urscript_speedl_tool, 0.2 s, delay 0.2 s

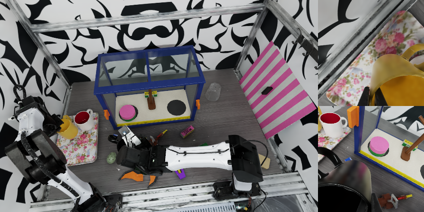R -129 696 296, -38 55 74, 80 -19 56, 7. L -528 776 379, -18 97 15, 63 0 77, 6. Camera 889, -2 83 56, 100 3 0

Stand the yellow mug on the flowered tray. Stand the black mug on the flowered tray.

speedl(in_tool([0.000, 0.000, 0.000, 0.00, 0.00, 0.00]), a=5) # right
rq_move(255) # right
speedl(in_tool([-0.006, 0.006, 0.054, 0.12, 0.01, -0.16]), a=5) # left
rq_move(255) # left
